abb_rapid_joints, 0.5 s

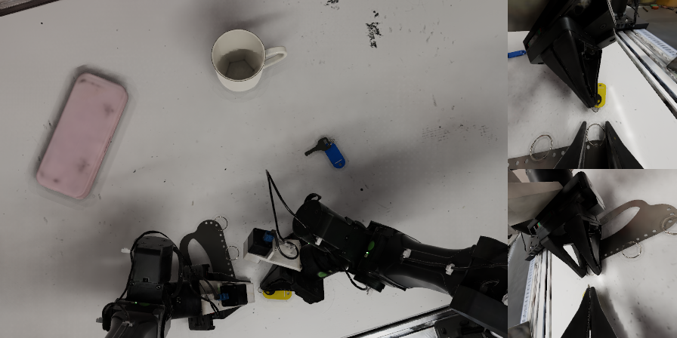R joints 47 104 37 16 -39 2, 169 35 26, -14 79 -60, 81 -26 -53, 2. L joints -22 100 25 5 57 68, 170 79 13, -16 -83 -53, -98 19 -1, 25. Camera 189 55 1197, 14 -4 -99, -29 -96 0
T_ROB_R: MoveAbsJ [46.7,103.9,36.7,15.8,-38.8,2.4], vmax, fine, tool0;
T_ROB_R: g_MoveTo 1.5;
T_ROB_L: MoveAbsJ [-22.4,99.9,24.8,4.7,56.6,67.9], vmax, fine, tool0;
T_ROB_L: g_MoveTo 24.8;

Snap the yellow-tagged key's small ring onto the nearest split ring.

T_ROB_R: MoveAbsJ [46.6,103.9,36.8,16.1,-38.1,2.6], vmax, fine, tool0;
T_ROB_R: g_MoveTo 0.0;
T_ROB_L: MoveAbsJ [-22.4,100.2,24.9,2.9,55.2,67.7], vmax, fine, tool0;
T_ROB_L: g_MoveTo 0.0;
